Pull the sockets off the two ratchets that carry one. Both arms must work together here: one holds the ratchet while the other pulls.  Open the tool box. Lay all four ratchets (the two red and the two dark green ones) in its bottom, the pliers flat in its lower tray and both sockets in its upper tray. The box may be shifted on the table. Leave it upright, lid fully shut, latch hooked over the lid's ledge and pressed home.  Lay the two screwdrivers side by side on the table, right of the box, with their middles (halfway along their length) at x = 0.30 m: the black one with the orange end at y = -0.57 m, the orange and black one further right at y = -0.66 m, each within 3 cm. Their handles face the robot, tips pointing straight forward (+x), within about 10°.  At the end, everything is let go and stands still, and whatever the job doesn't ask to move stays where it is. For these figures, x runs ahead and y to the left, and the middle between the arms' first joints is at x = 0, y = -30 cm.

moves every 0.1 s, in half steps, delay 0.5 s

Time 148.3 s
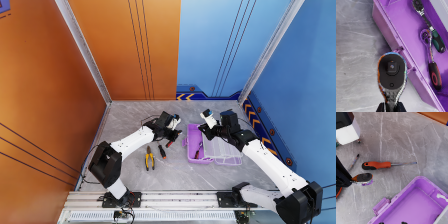C549 R551664359446561558575505566015 L519686359552579532577473442011

R638582433431506460490 L553504534504454520490
R612570433436504467490 L541522519502454522490
R590562435442502473490 L533536509502454522490
R553554438451498484490 L518534503502460520490
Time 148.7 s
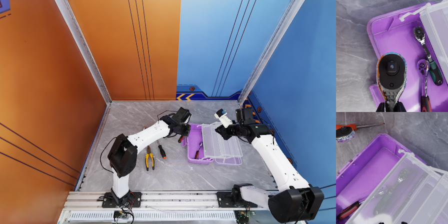C549 R576669358465578551583500557015 L534684367541582541587479455011

R529546444457498490490 L508526505505466518490
R512542447460498495490 L493506507507474513490
R506538450462498497490 L485492511509482509490
R506538452464498499490 L481484511509488507490
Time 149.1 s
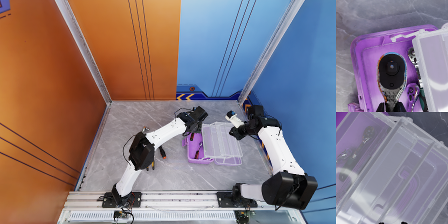C549 R597675357483590539586494550015 L547686371527585546595486471011

R504538454464500499490 L487480511510492505490
R504538454464500501490 L491480511510492503490
R504538454464500501490 L493478511510494503490
R504538454464500501490 L495478514510494503490
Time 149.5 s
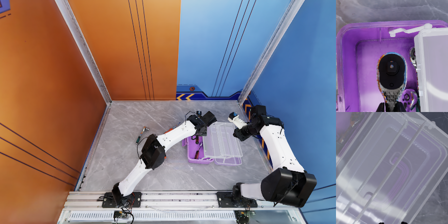C549 R601676355488593535586492551015 L551693370515587547598492483011

R504538454464500501490 L495478514510496503490
R504536454464500501490 L495482514510496503490
R504536454464500501490 L493488511510496505490
R502534456468502501490 L493488511510496505490
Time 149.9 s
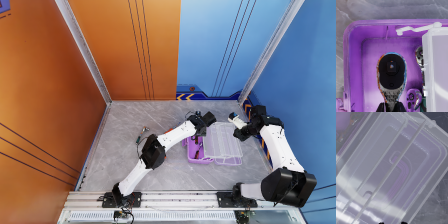C549 R602676355488593535585492551015 L550693370512588547599494486011

R502528456470502502490 L493488511510496505490
R501528458472502502490 L493488511510496505490
R501526458472502502490 L493488511510496505490
R501526458472502502490 L495490510508496503490
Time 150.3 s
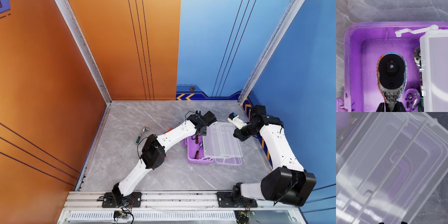C549 R602677355488594533585493552015 L550692370513587547599493486011

R501528458472502502490 L500492506506498500490
R501528458472502502490 L500494504
R501526458472502502490 L502496502
R501528458472502502490 L502496500
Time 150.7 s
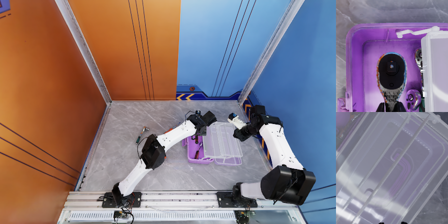C549 R602677354488594532585493552015 L550692371512587548599494486011

R501526458472502502490 L504496500
R501528458472502502490 L502496500
R501528458472502502490 L502496500
R501528458472502502490 L504496500
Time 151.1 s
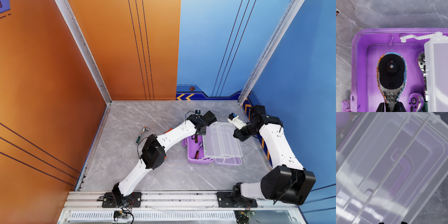C549 R602677354488594532585493552015 L549691372510586550599496487011

R501528458472502502490 L504496500
R501526458472502502490 L504496500
R499524460474500502490 L502496500
R499518466478500500490 L502496500
R496512470482500501490 L504496500
R498510472484500501490 L504496500
R496510474484500503490 L502496500
R496510474484500503490 L504496500
R494528473484500503490 L499506508500496494490
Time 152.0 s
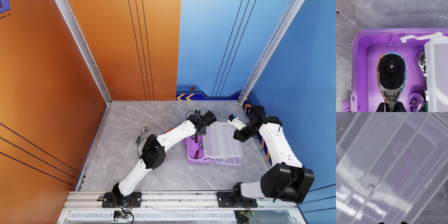C549 R602679353488596527586496552015 L549691372510586550599496487011

R492546473484500503490 L497514516499494490490
R492564471484502503490 L499538514497496490490
R490576469484502503490 L505550510495498490490
R492566473486502501490 L509552511497498488490
R494552477490502501490 L515548511497500486490
R496538480490502501490 L515548509497502486490
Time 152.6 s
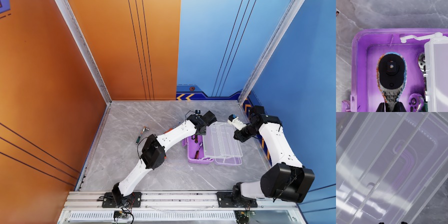C549 R602680352489596527586496551015 L549692372510586550599496488011

R494534477490502501490 L515546509497502484490
R494532473488502501490 L513544509497504484490
R492532471486502503490 L511542509495504484490
R492530469486502503490 L511528509497504484490
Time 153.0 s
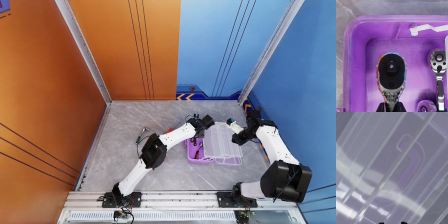C549 R602687351489596524586497551015 L548701372508587548599497489011

R492528469486502503490 L513516509499504486490
R491530467484502503490 L511512507499504488490
R491528467484502503490 L509508507499504490490
R491526467484502503490 L508512505499502492490
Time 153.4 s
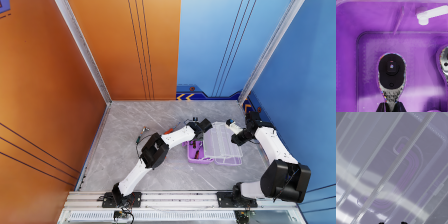C549 R603690353489596526586496551015 L549711372511588546599494488011

R491526465484500503490 L508514505499502492490
R491526465484500503490 L508518505499502492490
R491524465484500503490 L508520505499502492490
R491524465484500503490 L506522504499502492490
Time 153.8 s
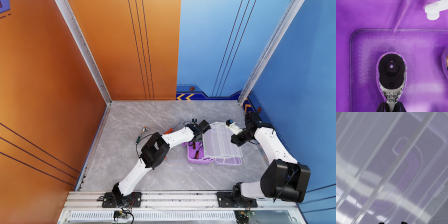C549 R603691353489596527586495551015 L549715372514588546599491488011

R491524465484500503490 L506522504499502492490
R491524465484500503514 L506524504498502494514
R491524465484500503511 L506524504498502494509
R491524465484500503509 L506524504498502494507
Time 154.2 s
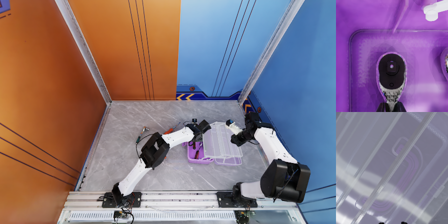C549 R603692353489596527586495551015 L549714372514588546599491488011

R493520467484500503500 L502524500496502496500
R494518469486502503500 L498526498494502498500
R494518469486502503500 L496524496494502500500
R494518469486500503500 L494526496494502500500
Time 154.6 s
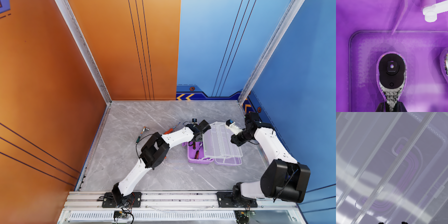C549 R603692353489596527586495551021 L550714373515587547599490488017

R494490469486500503500 L494498496494502502500
R495462467486500503500 L493472493496500504500
R486438469488500503500 L493440493498498506500
R482416480 L492416495500496506500
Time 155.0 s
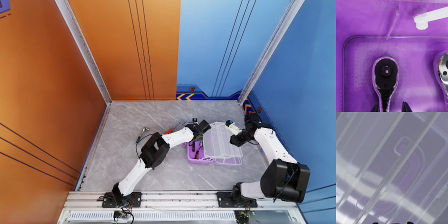C549 R602692353489596527586496551026 L551714374517586548598488488020

R454416476511490513500 L484400497502496506500
R428422468524482524500 L472398494502496506500
R405426462533474535506 L443420489499500510500
R388432465539468541506 L419432489499502510500
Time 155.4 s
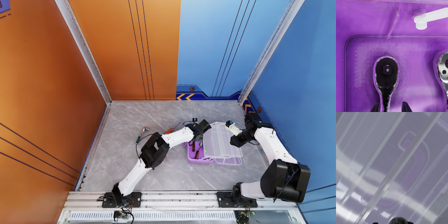C549 R602690351488597523586498551026 L551712374516586548599488488020

R386444473537466543507 L385452489497508508500
R389446481537468541500 L356468500500512506500
R406450490533474535500 L347484510500516504500
R422454494529478532500 L360490517502520498500
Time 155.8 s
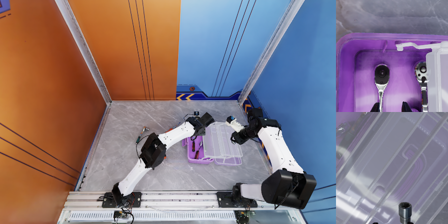C549 R597678350483593532584496554027 L551698375515585550599489489020

R452468500518488524500 L376492514502524496500
R470480504509492517500 L381496508502528496500
R482488505503496510500 L381494506502530496505
R486494501501496508500 L377496506502530496505
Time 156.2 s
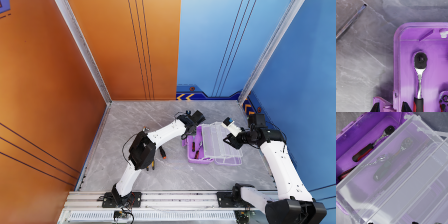C549 R581669345463581545575498566034 L531694372508588547599497489020

R488494501501496508500 L377496506502530498505
R488496501501496508500 L377500504502530498500
R488496499502496506500 L377502502500532500500
R490496499502498506500 L378506500500532500500
